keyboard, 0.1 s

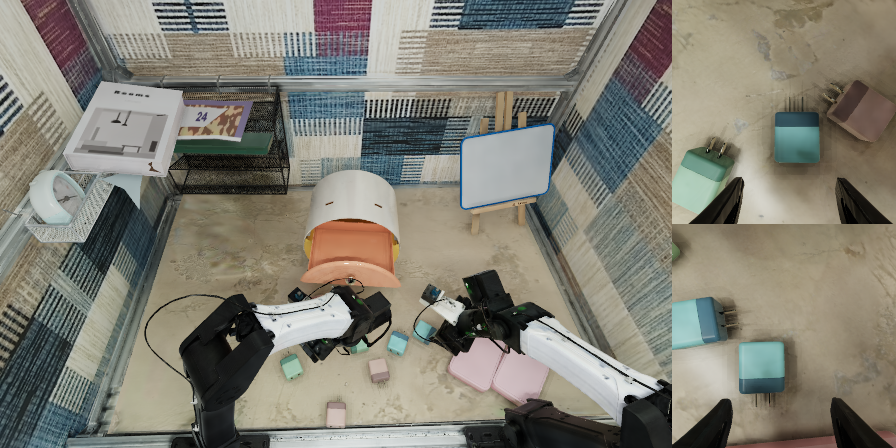R 250 823 364, -36 87 34, 59 -7 80, 73. L -48 829 348, -39 86 34, 66 1 75, 66. Camera 885, 0 77 63, 100 0 0

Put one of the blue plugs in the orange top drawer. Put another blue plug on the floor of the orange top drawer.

-
